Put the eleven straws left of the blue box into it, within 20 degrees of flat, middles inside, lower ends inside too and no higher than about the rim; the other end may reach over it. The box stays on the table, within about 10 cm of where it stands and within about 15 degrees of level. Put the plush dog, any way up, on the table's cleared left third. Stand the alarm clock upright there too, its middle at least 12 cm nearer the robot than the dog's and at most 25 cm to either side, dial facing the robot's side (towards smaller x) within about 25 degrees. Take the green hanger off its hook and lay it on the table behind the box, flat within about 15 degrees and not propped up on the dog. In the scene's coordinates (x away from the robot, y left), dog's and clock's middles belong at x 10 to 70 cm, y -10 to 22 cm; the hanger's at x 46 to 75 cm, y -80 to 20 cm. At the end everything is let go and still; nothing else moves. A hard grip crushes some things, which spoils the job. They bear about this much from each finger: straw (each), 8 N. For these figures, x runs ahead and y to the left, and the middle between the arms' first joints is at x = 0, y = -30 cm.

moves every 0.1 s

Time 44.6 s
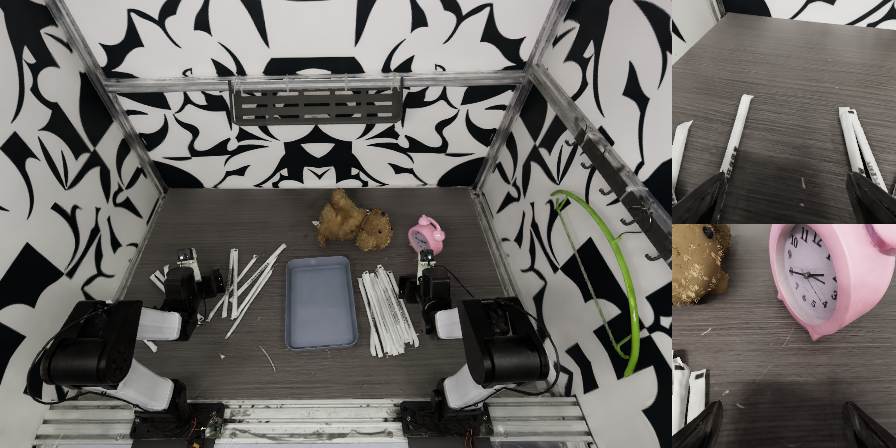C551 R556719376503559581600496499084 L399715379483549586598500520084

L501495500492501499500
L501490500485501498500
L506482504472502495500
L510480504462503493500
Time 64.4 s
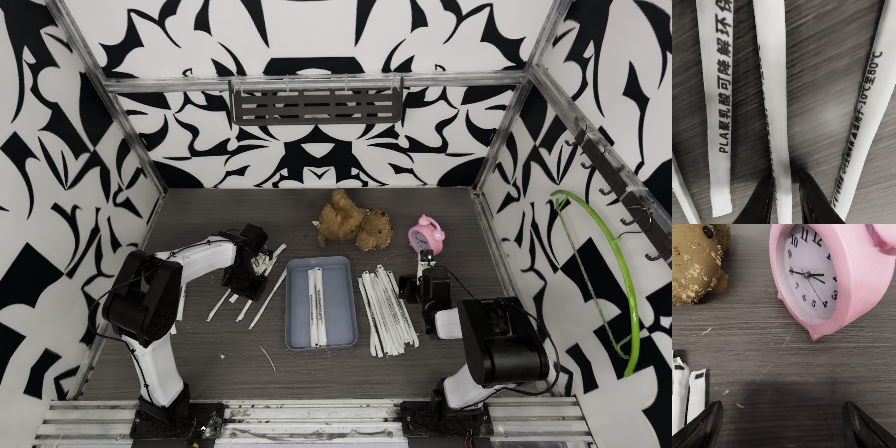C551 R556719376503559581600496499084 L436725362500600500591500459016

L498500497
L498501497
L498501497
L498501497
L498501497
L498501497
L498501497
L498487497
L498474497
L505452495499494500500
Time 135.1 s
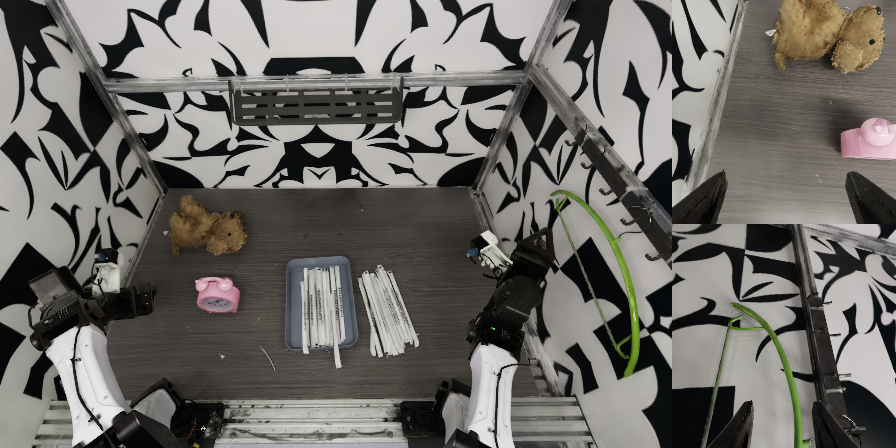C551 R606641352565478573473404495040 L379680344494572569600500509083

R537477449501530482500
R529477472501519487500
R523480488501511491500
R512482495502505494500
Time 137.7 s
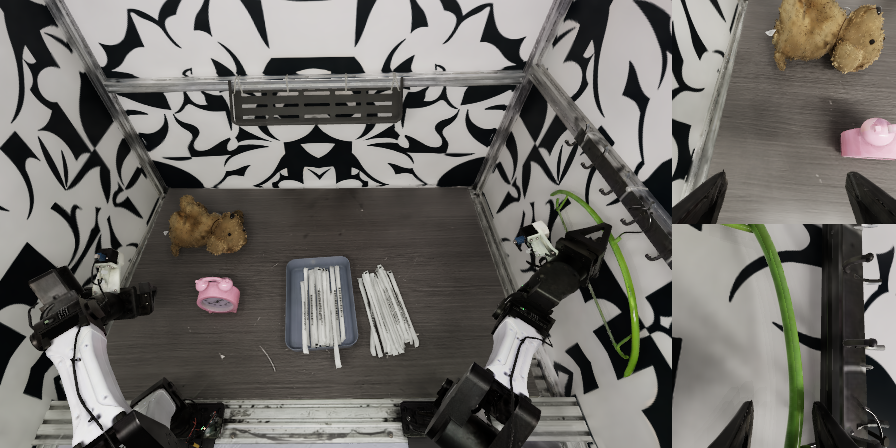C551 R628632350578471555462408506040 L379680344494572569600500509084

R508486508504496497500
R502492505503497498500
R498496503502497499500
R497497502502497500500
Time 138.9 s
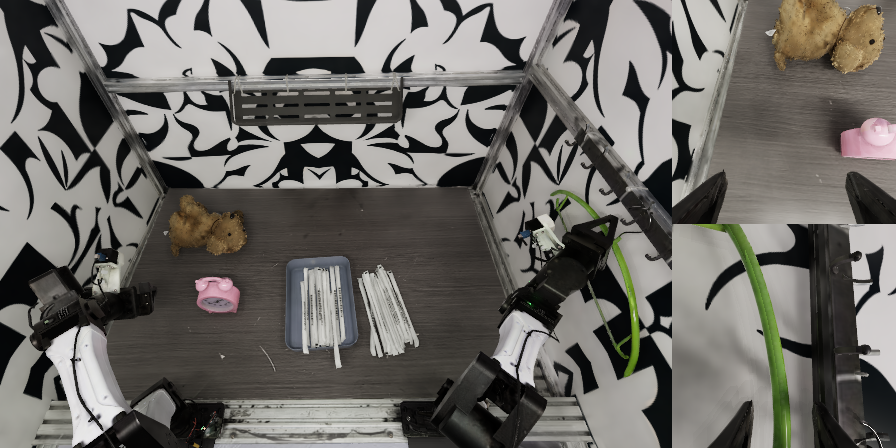C551 R630630352576468557461408501040 L379680344494572569600500509084

hold
hold
R500500499500501500460
R500500499500501500460
R500500499500501500483
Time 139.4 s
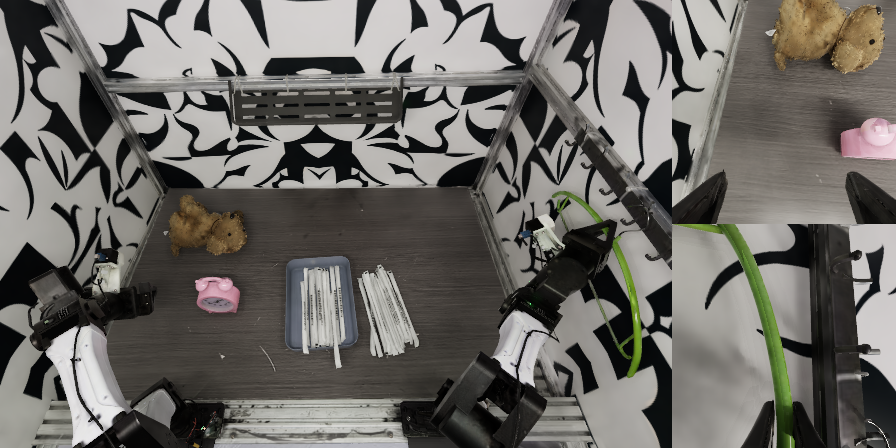C551 R630629352576468557461408501011 L379680344494572569600500509084

R500500500499501499490
R500500500499500499490
R499500500499500499490
hold
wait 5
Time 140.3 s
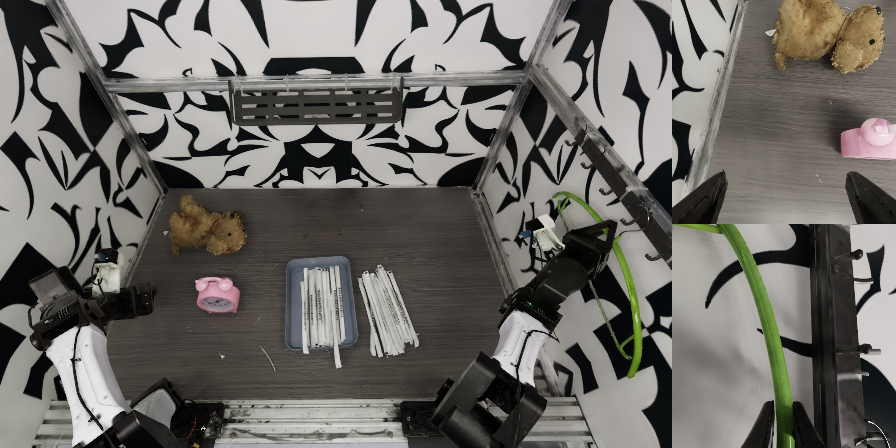C551 R630630352576468557461408502011 L379680344494572569600500509084

R500491500
R500483500
R492478500
R484478499
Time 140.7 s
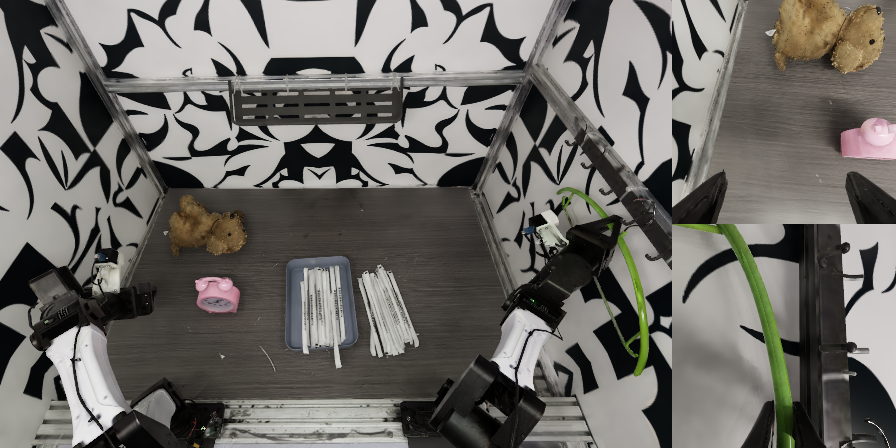C551 R630626352576467556459409502011 L379680344494572569600500509084

R471488499
R464497502
R450508506493496509490
R440519510486493515490
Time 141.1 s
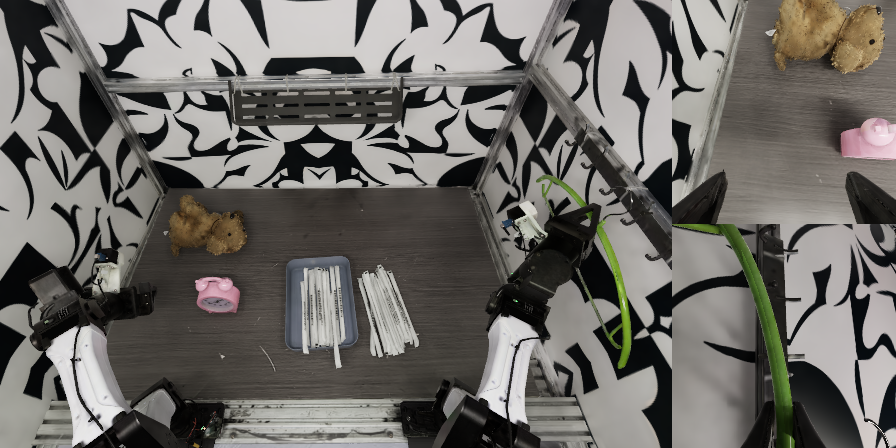C551 R612619353571466562458409497011 L379680344494572569600500509084

R435536522478488521490
R438546532472485524490
R443557541467485526490
R442565544465484527490
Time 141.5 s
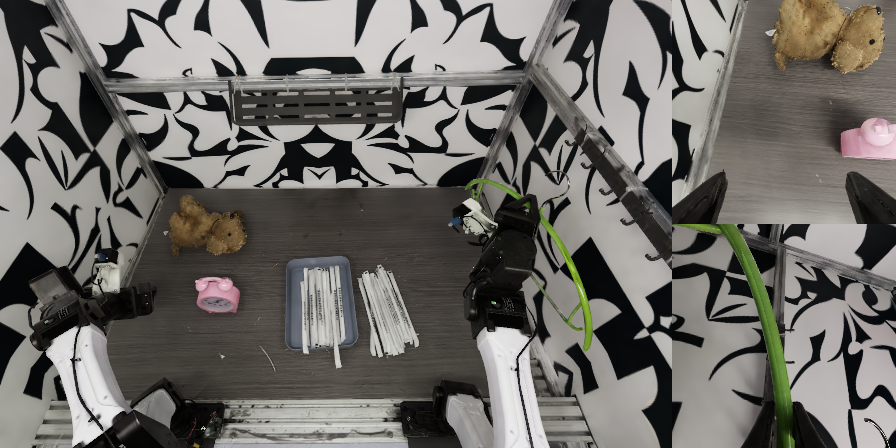C551 R588623363558491581475403507011 L379680344494572569600500509084

R441571546464484527490
R440572544466483526490
R441572542467483526490
R440567540469481527490
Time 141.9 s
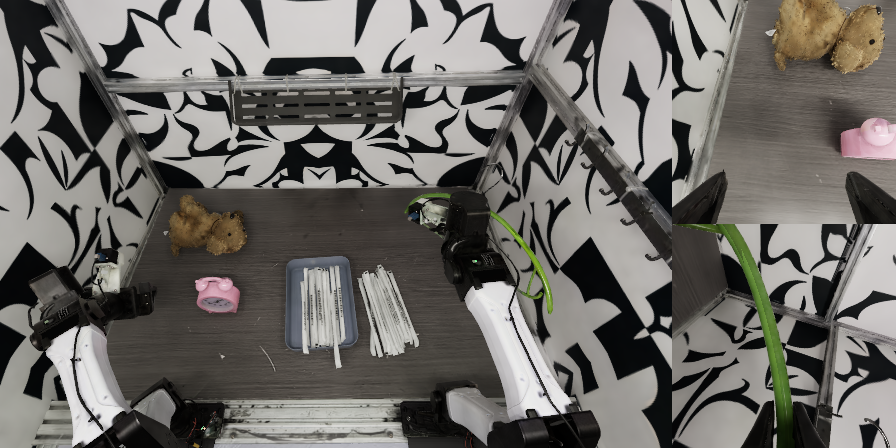C551 R569641381538531587492407536011 L379680344494572569600500509084

R440566543470479528490
R439568545471477529490
R440572545471476529490
R442572545471476530490
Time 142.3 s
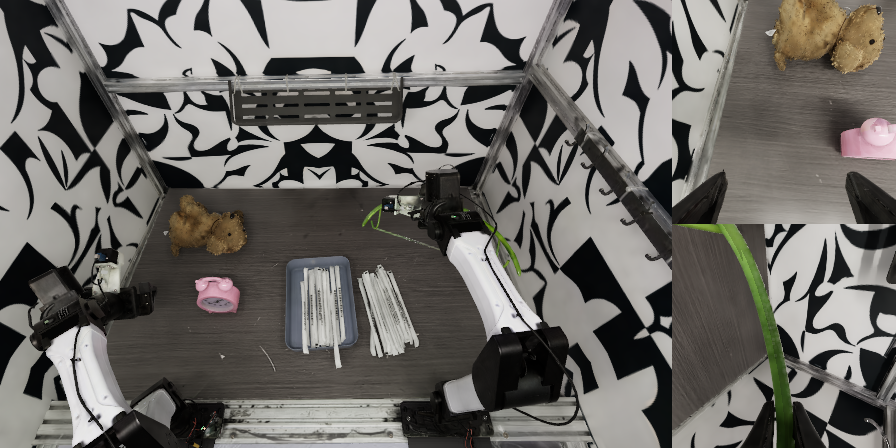C551 R554657396512557582501418557011 L379680344494572569600500509084

R444571545471476530490
R448569544471476530490
R448568542471475530490
R448569539470475530490
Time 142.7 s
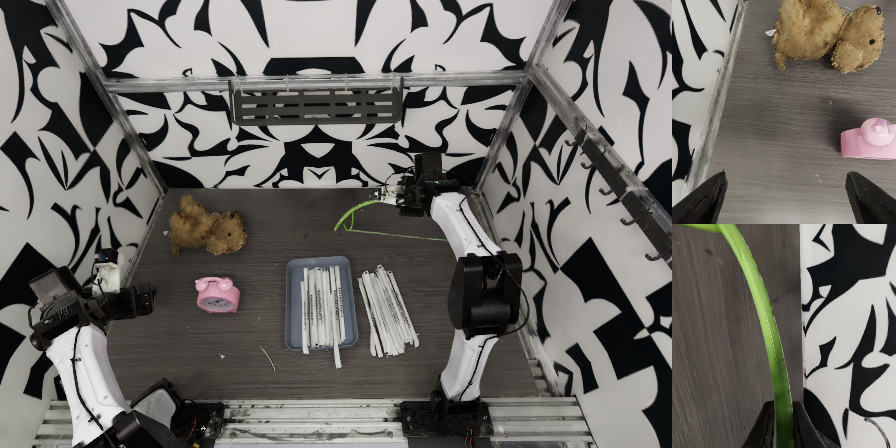C551 R539680418474575561504438578011 L379680344494572569600500509084

R448570535472476527490
R449573530472478525490
R456575518477484518490
R463577509482490512490
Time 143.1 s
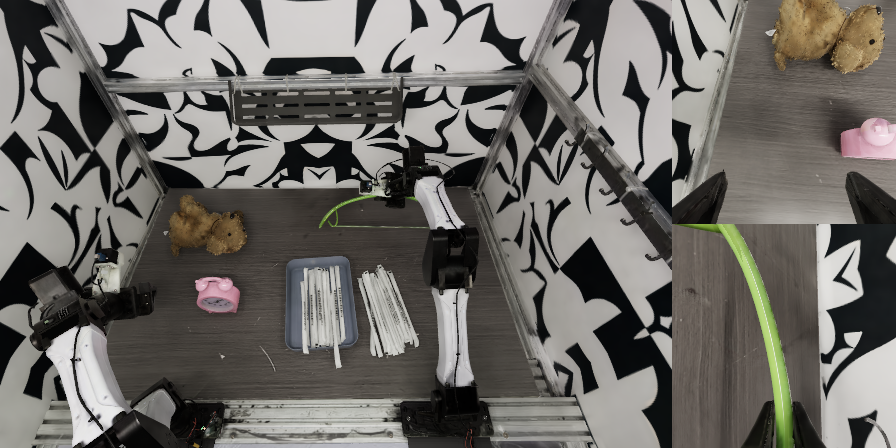C551 R528701436450576543500451587011 L379680344494572569600500509084

R472571495484494507490
R475560496489496506490
R480543497493497505490
R485533498494499505490
